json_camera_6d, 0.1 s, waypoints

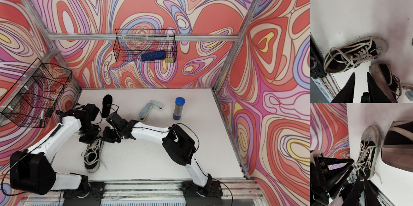R -284 204 793, -77 42 48, 64 44 63, 7. L -345 206 795, -12 61 78, 15 -77 62, 25. Camera 873, 0 -63 -78
{"right": {"position": [-0.284, 0.204, 0.793], "rotation": [-0.054, -0.792, 0.608, 0.635, 0.442, 0.633], "gripper": 0.007}, "left": {"position": [-0.345, 0.206, 0.795], "rotation": [-0.981, -0.194, 0.002, 0.153, -0.767, 0.624], "gripper": 0.025}}

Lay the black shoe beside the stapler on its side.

{"right": {"position": [-0.284, 0.203, 0.792], "rotation": [-0.051, -0.789, 0.612, 0.637, 0.446, 0.629], "gripper": 0.008}, "left": {"position": [-0.349, 0.231, 0.765], "rotation": [-0.988, -0.069, -0.141, -0.036, -0.773, 0.633], "gripper": 0.025}}
